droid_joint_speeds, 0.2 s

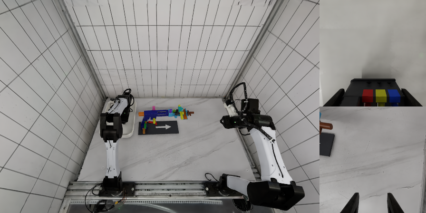R joints -9 70 77 -63 -11 -15, 300 -317 270, 57 11 -82, 17 -98 -1, 35. L joints -1 134 113 -67 -18 -93, 467 342 55, 6 30 -95, 100 0 6, 65. Camera -120 61 893, 65 0 -76, 0 -100 0

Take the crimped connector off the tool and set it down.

[0.00, 0.00, 0.00, 0.00, 0.00, 0.00, 0.61, 0.00, 0.00, 0.03, -0.03, 0.00, 0.00, 0.75]
